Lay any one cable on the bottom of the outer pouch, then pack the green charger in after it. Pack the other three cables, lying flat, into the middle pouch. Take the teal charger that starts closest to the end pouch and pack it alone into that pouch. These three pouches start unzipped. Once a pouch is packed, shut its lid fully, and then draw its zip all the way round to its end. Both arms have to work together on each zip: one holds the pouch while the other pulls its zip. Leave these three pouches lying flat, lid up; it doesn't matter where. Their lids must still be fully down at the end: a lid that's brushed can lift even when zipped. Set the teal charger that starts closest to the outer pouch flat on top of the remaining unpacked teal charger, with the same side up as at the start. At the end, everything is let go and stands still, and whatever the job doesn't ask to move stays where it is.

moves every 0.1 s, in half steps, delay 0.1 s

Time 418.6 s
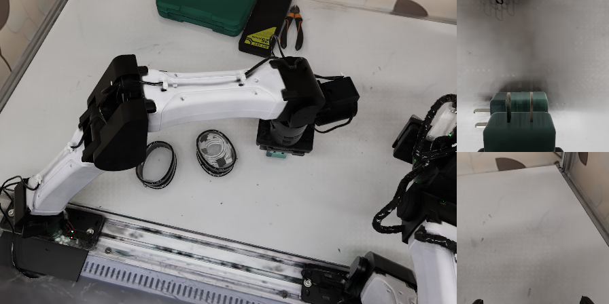C565 R593642334538542583591501458059 L526666334502598520599501485038

L494518509
L494514509
L496510509
L494510509
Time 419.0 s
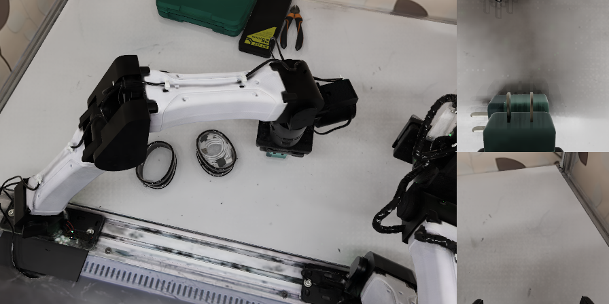C565 R593642334538542583591501458059 L526667334502598520599501485038

L494510509
L493510508
L497506505
hold
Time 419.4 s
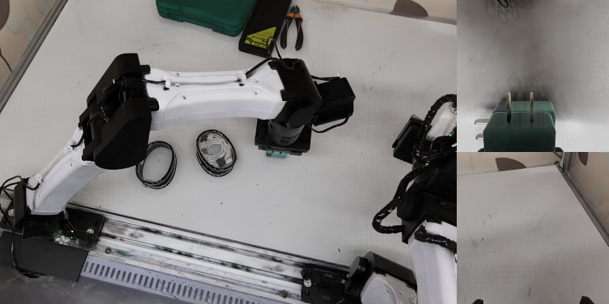C565 R593642334538542583591501458059 L525668335502598519599501486038

hold
hold
hold
hold
L500500498500500500521
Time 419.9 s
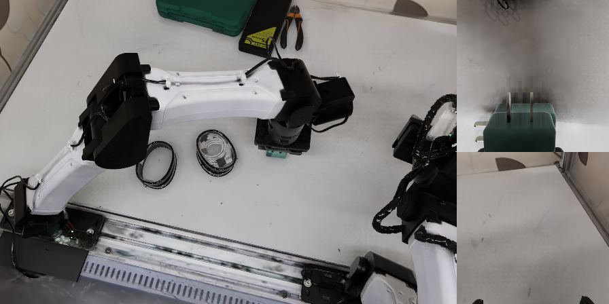C565 R593642334538542583591501458059 L525668335502598520599501486038

L500500498500500500521
L500500498500500500515
hold
hold
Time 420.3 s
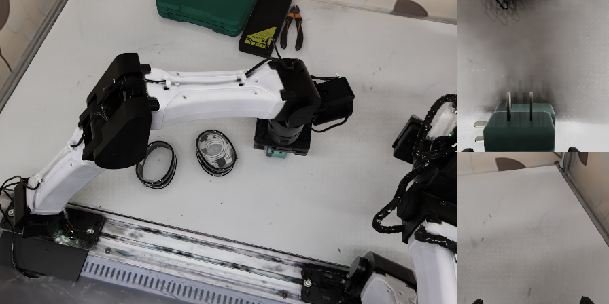C565 R593642334538542583591501458059 L525669335502598519599501487057

hold
L495476497
L493452497
L460426494
L433402492
L420404490502498498500
L434412496503498495500
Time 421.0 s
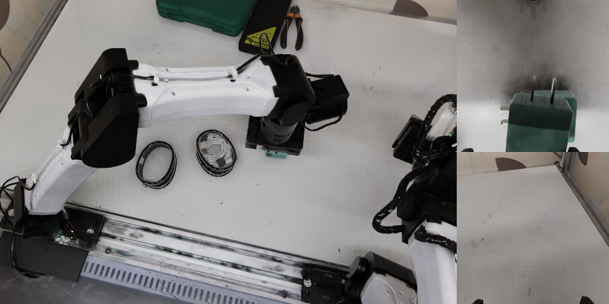C565 R593642334538542583591501458059 L517662333499598519599503487057

L453438502503498493500
L462464502
L468472503
L478468505
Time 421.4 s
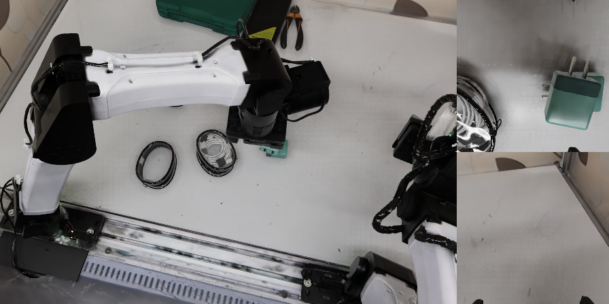C565 R593642334538542583591501458059 L511657333499598518599504488057

L482462504503500493500
L485460505503500493500
L485460505503500493500
L482464504503500493500
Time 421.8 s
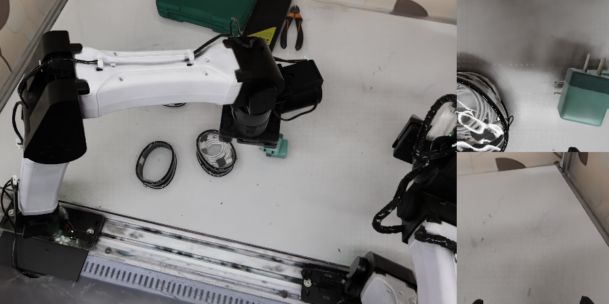C565 R593642334538542583591501458059 L508655333499598519599503489057

L484468503503498495500
L491470504503496493500
L497470505503496493500
L497472505503496493500
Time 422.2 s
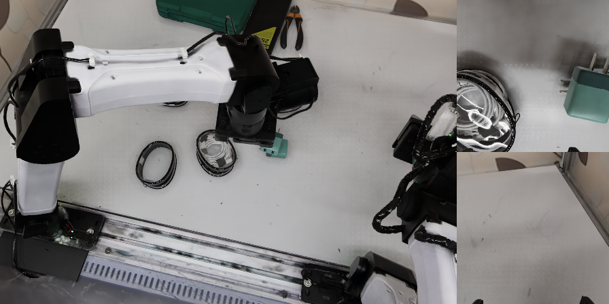C565 R593642334538542583591501458059 L507655333499598518599503490057

L497472505503498493500
L497472505503498493500
L497474505
L496482503
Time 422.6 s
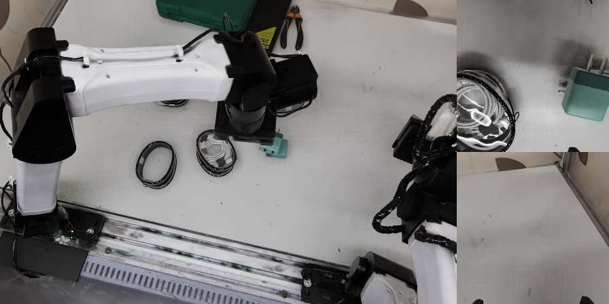C565 R593642334538542583591501458059 L507652333501598519600501491057

L498494500
hold
hold
hold
hold
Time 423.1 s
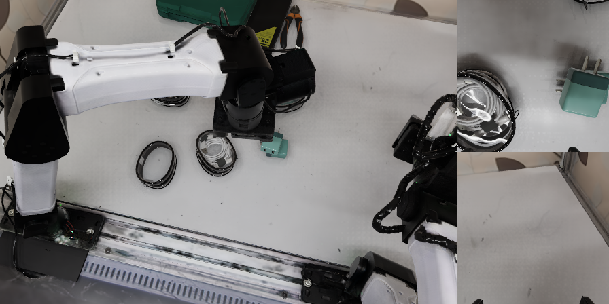C565 R593642334538542583591501458059 L507651333502598520600500491057

hold
hold
L521510504495508503512
L540518508487516505512
L564530511479526506510
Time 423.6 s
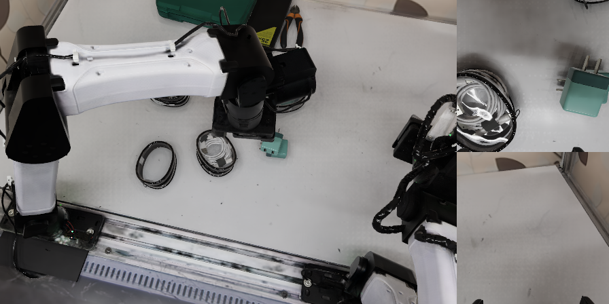C565 R593642334538542583591501458059 L509650334502598519599499490068

L571546510470534510500
L559562500468536513500
L541566491470532512500
L523562485472528512500
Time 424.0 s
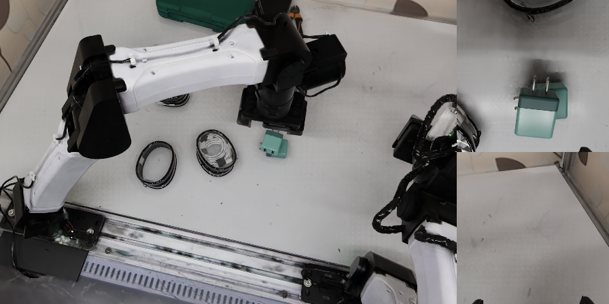C565 R593642334538542583591501458059 L521656338502600509597500478071

L513544485479522508500
L508540488485516505500
L499540488487510505500
L502544489489508504500
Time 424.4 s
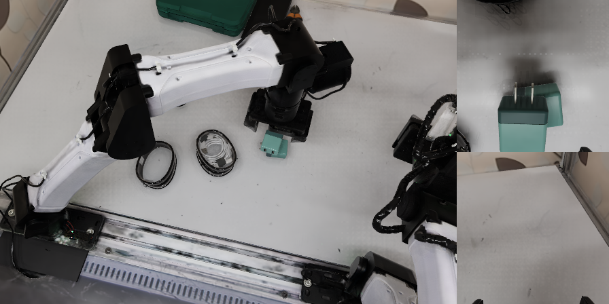C565 R593642334538542583591501458059 L523660337500600503596501471071

L502550491491506504500
L503550493492506502500
L505550495492506502500
L507544496494504499500
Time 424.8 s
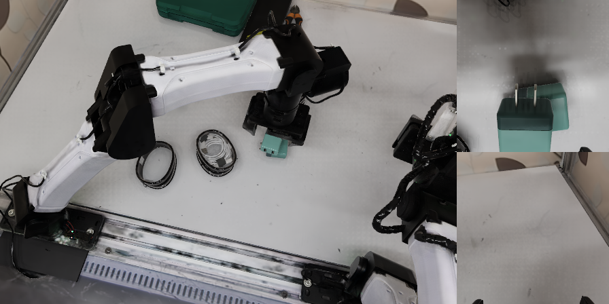C565 R593642334538542583591501458059 L522663336498600502595502470071

L512538498493504497500
L510538498494504499500
L507532496494504499500
L507530496494504499500
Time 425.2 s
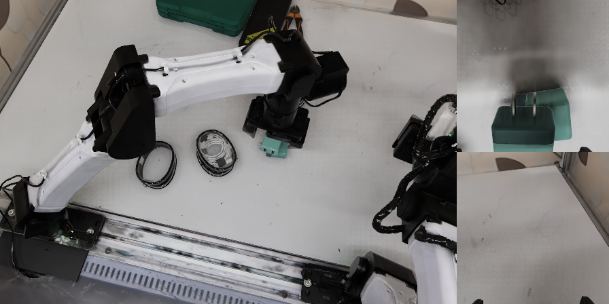C565 R593642334538542583591501458059 L522665337499600502595502470071

L505530495494504501500
L505528495494504501500
L503528495494504501500
L503526495494504501500
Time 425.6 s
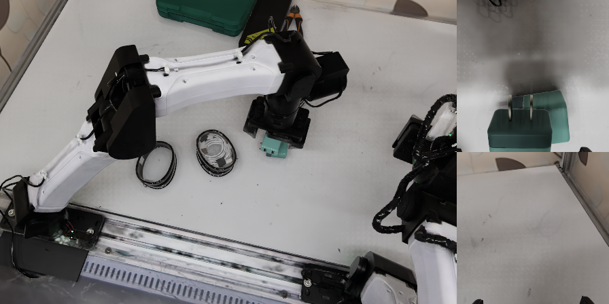C565 R593642334538542583591501458059 L523666337499600501595501469071

L501518496
L502508498
hold
hold
